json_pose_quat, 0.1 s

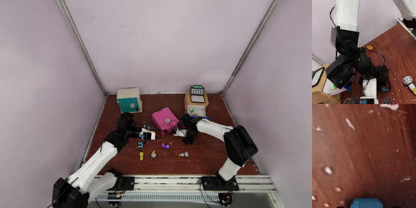R 261 -144 22, 3 7 -100, 94 -34 0, 43. L 188 50 279, 4 -98 -18, -82 7 -57, 30. Camera -112 59 873, 64 1 -77, 0 -100 -2
{"right": {"position": [0.261, -0.144, 0.022], "rotation": [0.021, -0.819, -0.573, -0.035], "gripper": 0.043}, "left": {"position": [0.188, 0.050, 0.279], "rotation": [0.283, 0.368, -0.676, 0.573], "gripper": 0.030}}

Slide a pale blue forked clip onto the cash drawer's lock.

{"right": {"position": [0.261, -0.144, 0.020], "rotation": [0.018, -0.817, -0.576, -0.032], "gripper": 0.044}, "left": {"gripper": 0.031}}
